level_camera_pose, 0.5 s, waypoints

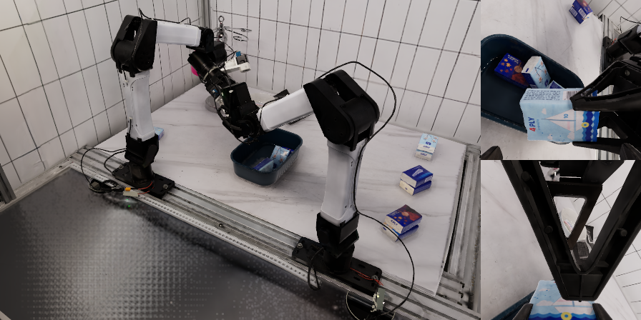R 11 536 961, 2 35 94, 70 -67 24, 41. L -12 519 1006, 65 53 -54, -25 -52 -82, 89. Camera 718, 0 59 81, 100 -1 0
R503634490502535594570433524041 L497630502565553446475448418089

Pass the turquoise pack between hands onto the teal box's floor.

R503634490502536593570433524035 L497630500565552444475445421090
